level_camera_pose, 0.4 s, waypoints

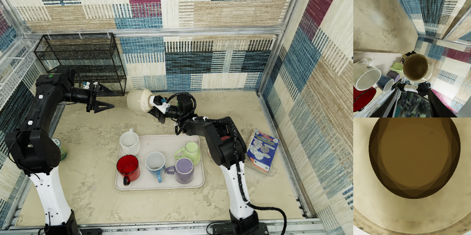R -143 688 620, -97 2 23, 21 -31 93, 15. L -265 597 583, 90 39 17, 33 -89 31, 56. Camera 870, -1 77 63, 100 2 0
R464672405403502523521469593015 L434649396590539517533411531056

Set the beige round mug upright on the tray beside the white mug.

R467658399402486511517436575000 L444652392590539518532411532056
